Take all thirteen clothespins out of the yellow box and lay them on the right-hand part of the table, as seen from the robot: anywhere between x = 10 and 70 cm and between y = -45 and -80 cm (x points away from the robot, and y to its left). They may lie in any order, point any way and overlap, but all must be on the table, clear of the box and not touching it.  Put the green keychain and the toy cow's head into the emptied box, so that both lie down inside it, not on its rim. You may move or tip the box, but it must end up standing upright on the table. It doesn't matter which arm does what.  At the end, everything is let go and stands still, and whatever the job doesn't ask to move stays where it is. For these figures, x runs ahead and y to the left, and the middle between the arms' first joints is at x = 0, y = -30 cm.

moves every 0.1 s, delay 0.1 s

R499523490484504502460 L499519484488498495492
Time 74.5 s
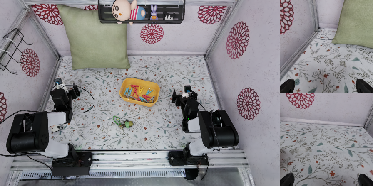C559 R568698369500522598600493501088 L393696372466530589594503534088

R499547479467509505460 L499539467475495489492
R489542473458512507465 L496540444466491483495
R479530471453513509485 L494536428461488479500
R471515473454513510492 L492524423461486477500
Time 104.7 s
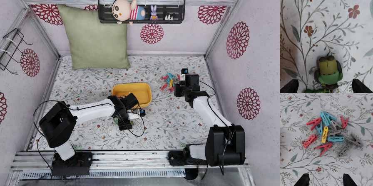C559 R562693370494573568600501508046 L486718324517599502516499401077

L499517496
L499512496
L498511496
L496511495
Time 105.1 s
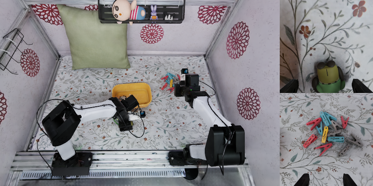C559 R562693370494573568600501508046 L487721324517599502516499401077

L495511494499501503500
L495510495499500503500
L497507497
L498503500
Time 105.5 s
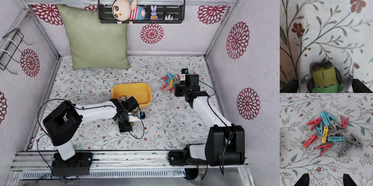C559 R562693370494573568600501508046 L486724322515599501515499401077

hold
hold
hold
hold
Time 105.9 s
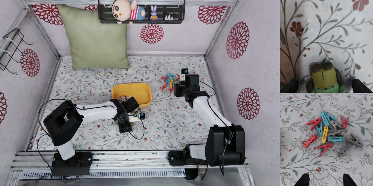C559 R562693370494573568600501508046 L486724322515599501515499401077

L500500500500500500460
L500500500500500500460
L500500500500500500460
L500500499500500500460
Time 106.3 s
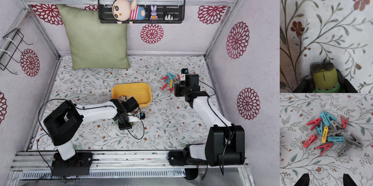C559 R562693370494573568600501508046 L486724323515599502515499401047

L500500499500500500460
L500500500500500500460
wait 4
L493489494497500503490
L486479489495500506490
L486456489495500506490
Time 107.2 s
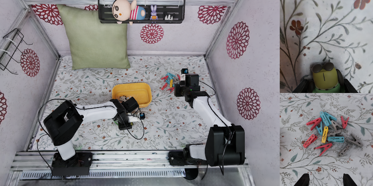C559 R562693370494573568600501508046 L485724322513599501516498401047

L489433491496500505490
L501415501501501499490
L507410506503501495490
L519424526509501489490
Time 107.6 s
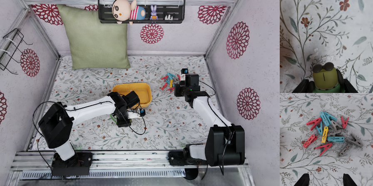C559 R562693370494573568600501508046 L485707322511599499516497401047

L530438545514501483490
L538457562518500480490
L543471575520499478490
L541491574515499483490
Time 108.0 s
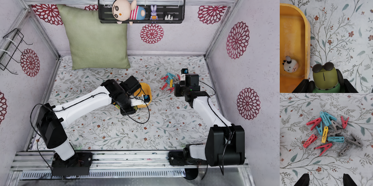C559 R562693370494573568600501508046 L494689335526596513517508402047

L538501571512500487490
L531512561504500495490
L526521551497500502490
L524518539495501503490
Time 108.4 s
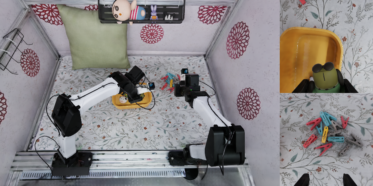C559 R562693370494573568600501508046 L504694356532593521522514403047

L518516527495501503490
L508505512496502502490
L503496505
L500491502
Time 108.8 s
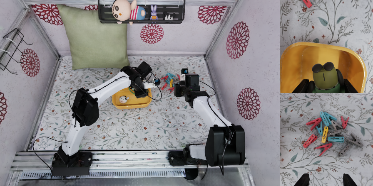C559 R562693370494573568600501508046 L509701365527595516522511403047

L500492502
L500493503
L502493504501501497490
L502493504
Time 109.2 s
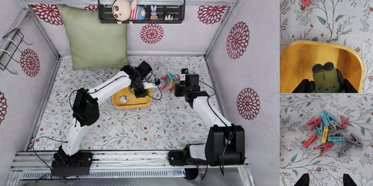C559 R562693370494573568600501508046 L509701364527595515521509403047

L502495503
L502495502
L502496501
L502496501
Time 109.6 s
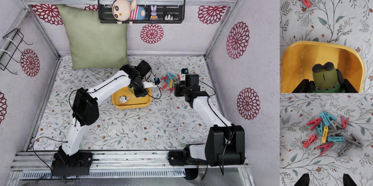C559 R562693370494573568600501508046 L509700365528595515521509403047

L502497501
L501497501
L500497501
L500497500
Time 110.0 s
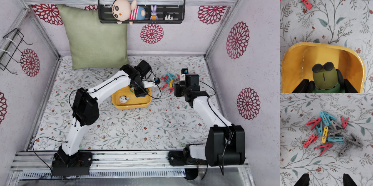C559 R562693370494573568600501508046 L509700365529595515521510403047

L500498500
L500498500
L500498500
L499498499
L500498499
L499498500
L499498499
L499498499
hold
L491508493493500507490
L483518487486499515490
L489533495486499515490
L495557503486499515490
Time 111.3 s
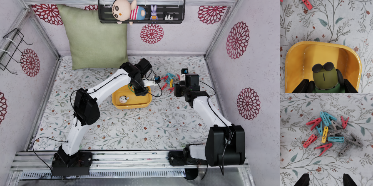C559 R562693370494573568600501508046 L510696365527595514520508402047

L497577504489499512490
L499579506494499508490
L493564499495499507490
L491551496495499506490
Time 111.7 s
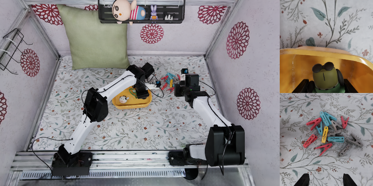C559 R562693370494573568600501508046 L510713366519598505520501402047

L493537497496499505490
L492530497496499505490
L494524498497499504490
L493524498497499505490
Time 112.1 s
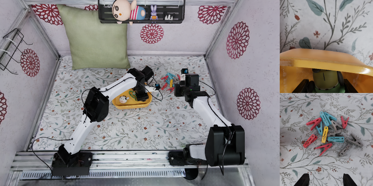C559 R562693370494573568600501508046 L509718366519598505520501402047

L492524497496499505490
L493522497496499505490
L493521497496499505490
L494518497497499504490
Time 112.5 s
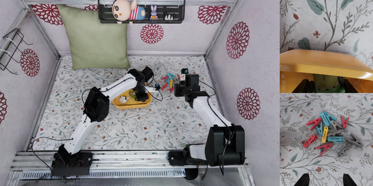C559 R562693370494573568600501508046 L509720366518598504521500402047

L495509498498500503490
L497502499
L498502499
L498501499
L498501499
